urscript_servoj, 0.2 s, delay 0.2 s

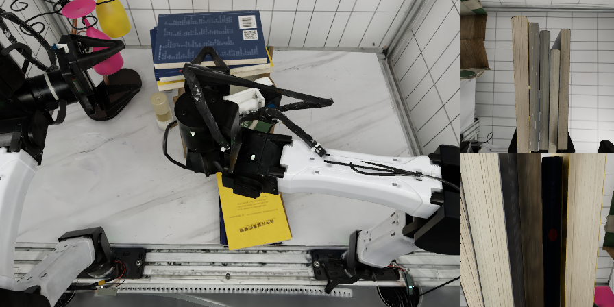R joints 74 91 80 10 73 92, 263 37 384, 100 2 0, 0 1 -100, 54. L joints 10 55 54 -1 73 -90, 260 183 378, 44 -90 -2, 3 -1 100, 90. Camera -118 0 752, 49 0 -87, 1 -100 0
servoj([1.2896, 1.5952, 1.3948, 0.1692, 1.2695, 1.6137]) # right
rq_move(107) # right
servoj([0.1720, 0.9537, 0.9393, -0.0115, 1.2781, -1.5665]) # left
rq_move(8) # left

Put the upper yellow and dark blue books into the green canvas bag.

servoj([1.2868, 1.6016, 1.3824, 0.1480, 1.3086, 1.6122]) # right
rq_move(168) # right
servoj([0.1693, 0.9538, 0.9416, -0.0088, 1.2564, -1.5703]) # left
rq_move(6) # left
